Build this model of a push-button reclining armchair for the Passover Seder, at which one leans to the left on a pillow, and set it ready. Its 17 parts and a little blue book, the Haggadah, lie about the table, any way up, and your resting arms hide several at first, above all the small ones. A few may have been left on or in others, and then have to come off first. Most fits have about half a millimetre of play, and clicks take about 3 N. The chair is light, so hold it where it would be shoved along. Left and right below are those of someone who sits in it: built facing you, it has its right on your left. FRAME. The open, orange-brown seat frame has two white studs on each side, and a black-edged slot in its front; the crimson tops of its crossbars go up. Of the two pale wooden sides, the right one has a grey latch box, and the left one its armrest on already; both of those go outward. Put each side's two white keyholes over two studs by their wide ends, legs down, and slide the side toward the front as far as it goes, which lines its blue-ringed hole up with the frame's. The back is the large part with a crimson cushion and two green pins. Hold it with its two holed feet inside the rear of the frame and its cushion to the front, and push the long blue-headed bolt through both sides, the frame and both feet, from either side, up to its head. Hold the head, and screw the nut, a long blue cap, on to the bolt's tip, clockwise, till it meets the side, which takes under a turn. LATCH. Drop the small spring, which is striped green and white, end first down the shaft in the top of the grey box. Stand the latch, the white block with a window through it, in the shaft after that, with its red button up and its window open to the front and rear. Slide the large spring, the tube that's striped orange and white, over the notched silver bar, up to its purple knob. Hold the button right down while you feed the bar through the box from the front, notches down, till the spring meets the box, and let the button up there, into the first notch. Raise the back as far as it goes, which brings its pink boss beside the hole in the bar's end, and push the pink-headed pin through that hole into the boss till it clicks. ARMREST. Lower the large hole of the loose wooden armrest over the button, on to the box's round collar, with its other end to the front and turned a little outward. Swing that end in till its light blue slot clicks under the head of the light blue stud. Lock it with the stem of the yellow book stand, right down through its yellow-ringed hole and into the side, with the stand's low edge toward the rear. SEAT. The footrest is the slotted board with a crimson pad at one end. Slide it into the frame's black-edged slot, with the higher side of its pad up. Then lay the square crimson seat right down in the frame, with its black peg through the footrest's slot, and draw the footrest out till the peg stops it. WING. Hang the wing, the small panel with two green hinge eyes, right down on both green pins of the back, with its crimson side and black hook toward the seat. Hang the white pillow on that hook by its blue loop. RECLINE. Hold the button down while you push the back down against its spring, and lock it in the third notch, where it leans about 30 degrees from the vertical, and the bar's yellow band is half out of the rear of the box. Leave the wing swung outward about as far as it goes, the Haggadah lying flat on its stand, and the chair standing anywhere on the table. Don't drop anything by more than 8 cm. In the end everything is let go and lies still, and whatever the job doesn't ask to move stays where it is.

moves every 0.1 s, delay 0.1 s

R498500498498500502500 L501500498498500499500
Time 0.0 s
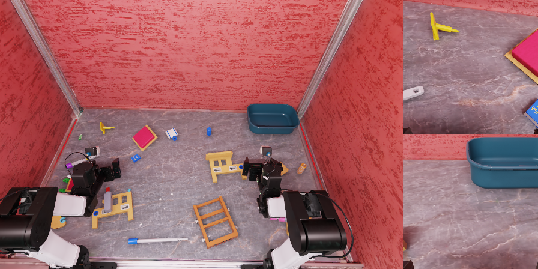C551 R563696380504531595600497496089 L408701376500538593599490504089

R496501495497499504500 L502500496497500499500
R493500491495499508500 L503499492494500498500
R492497489494499511500 L504494490494500497500
R489498485491499514500 L505493487491500496500
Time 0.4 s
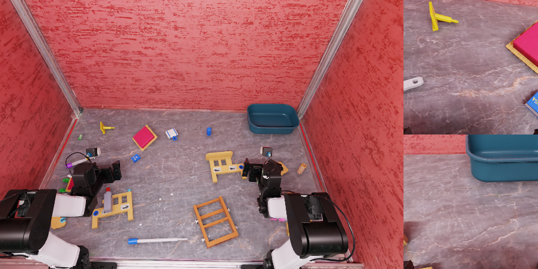C551 R563697379504535594600500496089 L409702374500543590599490505089

R486503481487499516500 L506496485488499496500
R483507478484499518500 L507499482483499495500
R481508477481499520500 L508502478480499495500
R480508477480500521500 L508505473476498494500
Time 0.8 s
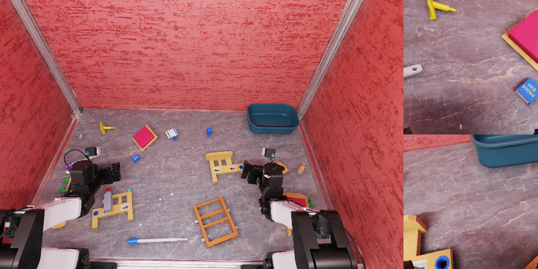C551 R561697374500542591599511495089 L410700370501550587599487506089

R479505477479501521500 L509509469474497494500
R478505475479503520460 L509509463472497495460
R479505473478504520460 L508508458471496496460
R480505471477505519461 L506504454471495498478
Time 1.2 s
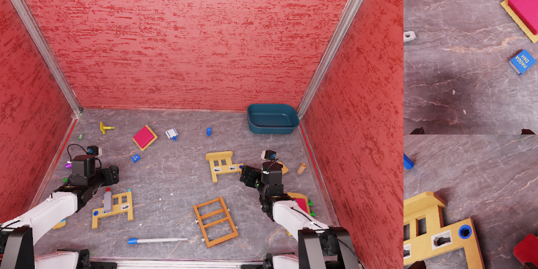C551 R555699367491556582595529490071 L413700364504567574598485509070

R481504471477506518482 L505501453471494499500
R481502471477507517490 L504501452471494500500
R481502470477507517500 L503500453472494501500
R482501470476509515500 L502500456474494502500
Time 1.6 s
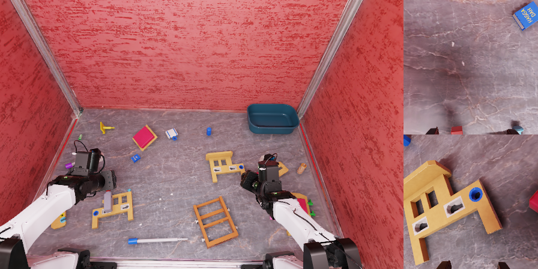C551 R549701359483571568587543476032 L416699352503586551598487516049

R482501469476509514500 L501501459476494503500
R482500469476510513500 L499506467480495504500
R483500468476511512500 L497510474484495504500
R484500468475513511500 L495512484489496503500
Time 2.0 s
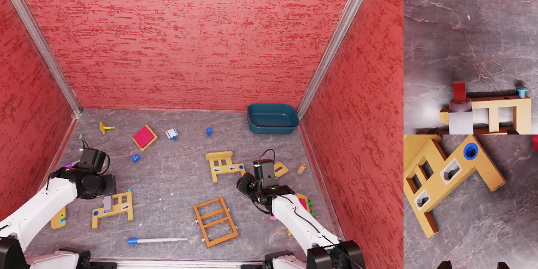C551 R543702351478582553578548459032 L418700342500595533598493520049

R484500468475513510500 L494512493494497503500
R484501469474514508500 L494508497497498502500
R485503468474514507500 L495505498499498502500
R485503467473515505500 L495503497
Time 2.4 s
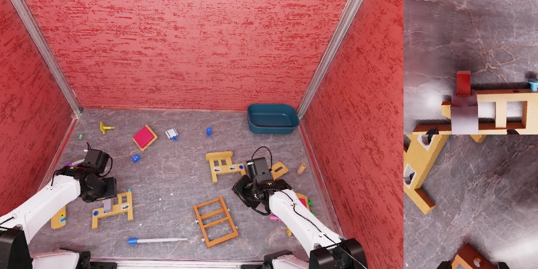C551 R538702343474589537568544441032 L418703341499596527597495522049

R486501466474516504500 L495502496
R486500467474516502500 L495502496498498502500
R487500467474517501500 L495502495498498502500
R489500467474517499500 L496502496
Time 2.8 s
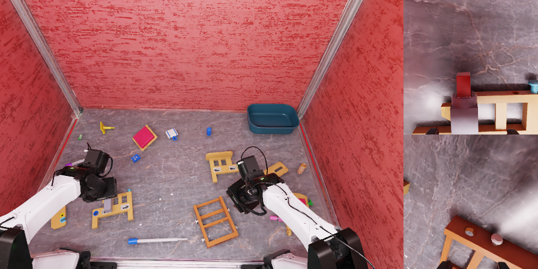C551 R532703335474594519557532424032 L418703341499596527597495522049

R489500467474518498500 L496502496
R490499469477517497500 L497501496
R492499471479515496500 L498501497
R496498478484511497500 L499501497
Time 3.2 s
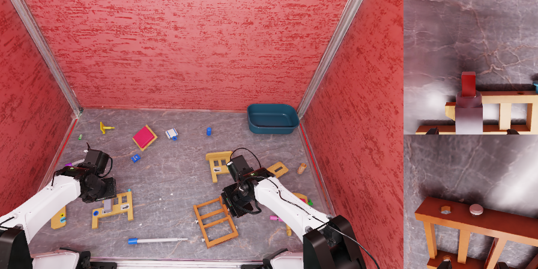C551 R528703328475597504546516413032 L417703340497596527597496523049

R497501483487509497500
R497503485490507497500
R496505486491505497500
R498503489493504498500
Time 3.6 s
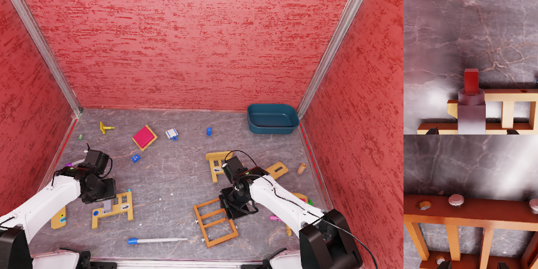C551 R525704324476597496538505408032 L417703340497597525597497524049

R499504491494503498500
R500506492495502498500
R499508492496501499500
R499510492496501499500
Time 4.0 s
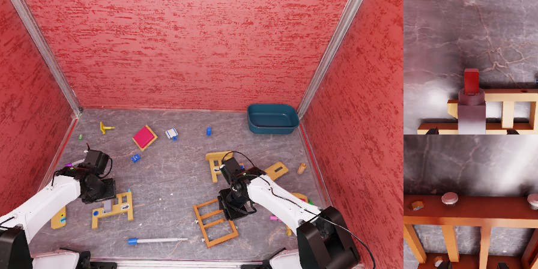C551 R524705324477597494535503407032 L417703340497597525597497524049

R501508491496500498500
R501506491496500498500
R502503492496500498500
R502503492496500498500
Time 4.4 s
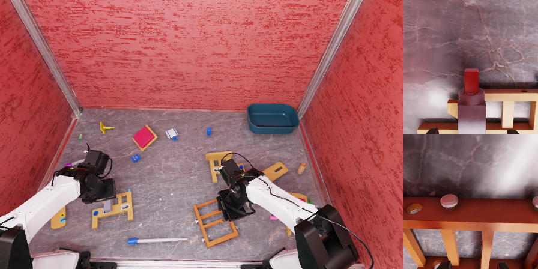C551 R524707324476597494535503406032 L417703340497597525597497524049

R503503491496500498500
R503503491496500498500
R503503492496500498500
R503502493496500498500
R503501494497500499500
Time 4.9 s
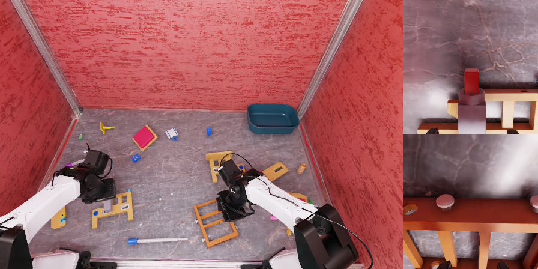C551 R524707323477597493535501406032 L417703340497597525597497524049

R502500496
hold
hold
hold
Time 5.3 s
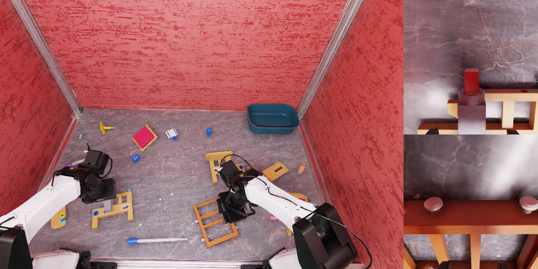C551 R524708321478597490535499406032 L417703340497597525597497524049

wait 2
R496506498
R492511496
R491511497
R491511501
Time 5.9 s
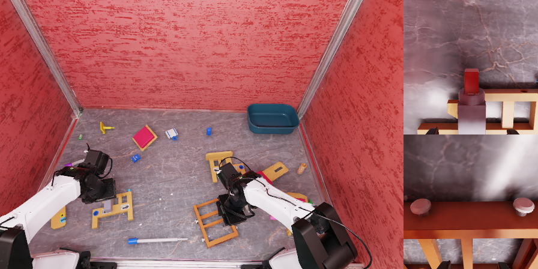C551 R524709319478597489536497407032 L417703340497597525597497524049

R492511505
R493513504
R494512504
R494510504
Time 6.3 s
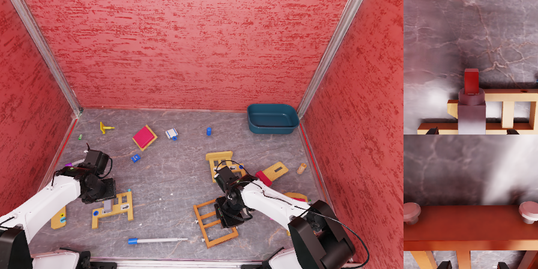C551 R522713319478597489536498407032 L417703340497597525597497524049

R494509505
R494510504
R495509504
R496507504
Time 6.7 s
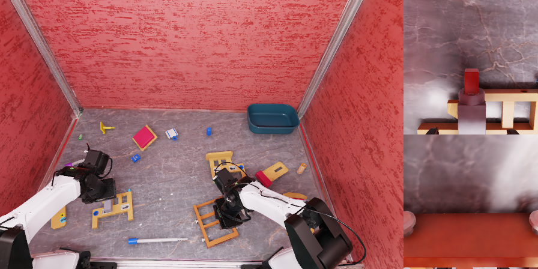C551 R522715319478597490536498407032 L417703340497597525597497524049

R496504504
R497503504
R497503503
R498503503
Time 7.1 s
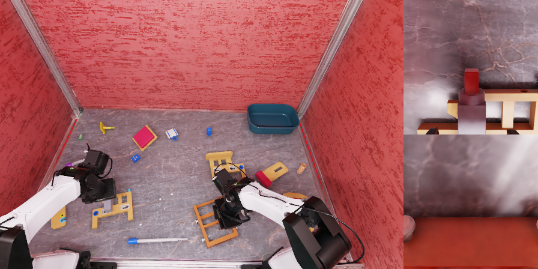C551 R521716319477597490535499407032 L417703340497597525597497524049

R498502502
R499501501
hold
hold
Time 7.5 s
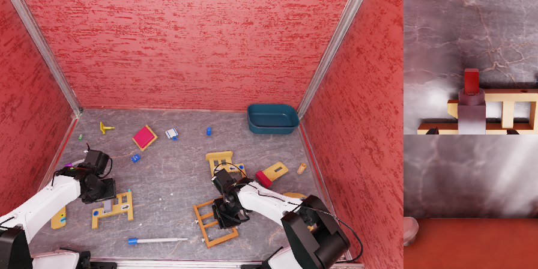C551 R521716319477597491535499406032 L417703340497597525597497524049

R501500500500500500468
R501500500500500500468
R501500500500500500488
R501500500500500500493
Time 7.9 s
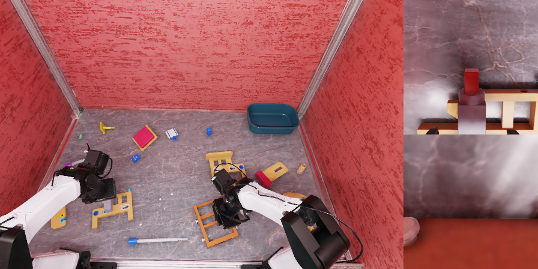C551 R520716319477597491535499406007 L417703340497597525597497524049

R501500500500500500493
R501500500500500500493
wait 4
L499507503
L498513504501500500500
L498514504
L499515504
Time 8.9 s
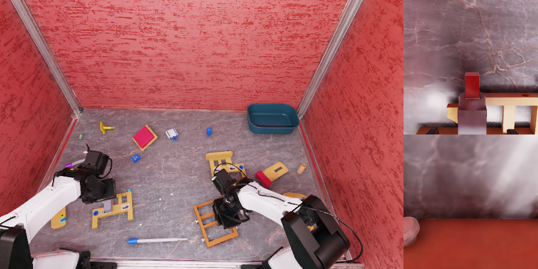C551 R520716319477597491535499406008 L416705340497596526597497524049

L500512506
L500512506
L499512505
L499511504
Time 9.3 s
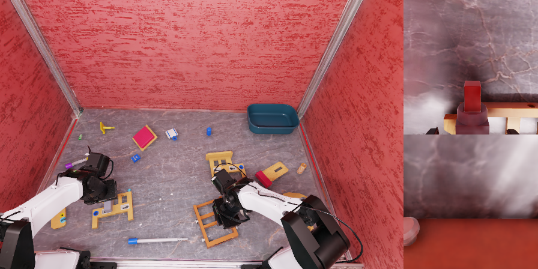C551 R520716319477597491535499406008 L416708341497596527597496525049

L499511503
L500511503
L500509502
L500507501
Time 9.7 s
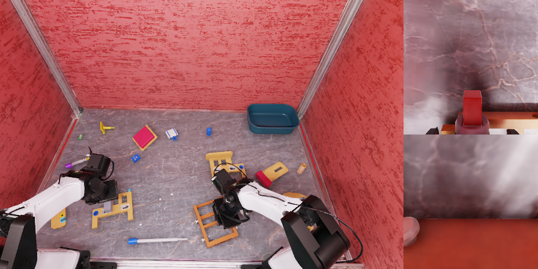C551 R520716319477597491535499406008 L416711342497596527597496525049

L500504500
L500504500
L499504499
L499504499
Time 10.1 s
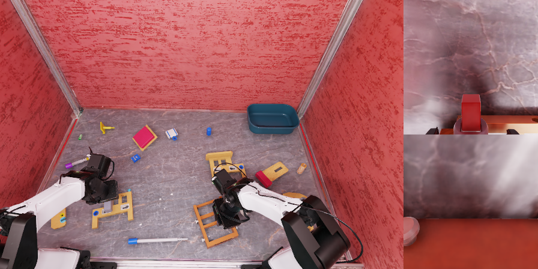C551 R520716319477597491535499406008 L416711343497596528597496525049

L499503499
L500502499
hold
hold
